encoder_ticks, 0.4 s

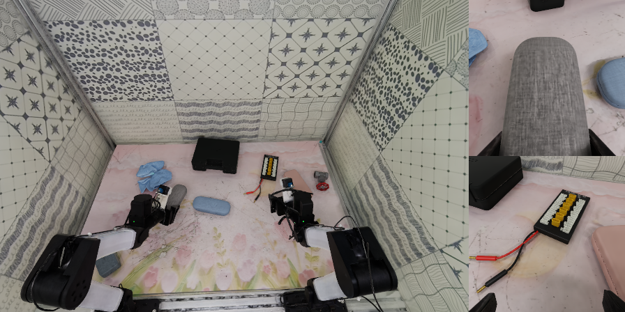R joints 6 86 22 38 -6 -4, 374 -248 86, 87 20 -46, 23 -97 2, 87. L joints -11 87 27 23 10 9, 357 206 57, 72 -32 -62, -41 -91 0, 62. Camera -79 -31 898, 63 -3 -77, -4 -100 1
2116,3022,2294,2476,1979,1998,87,1918,3037,2352,2306,2157,2150,62

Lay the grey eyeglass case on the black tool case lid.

2163,3032,2373,2357,1796,1885,86,1867,3044,2517,2145,2091,2092,21
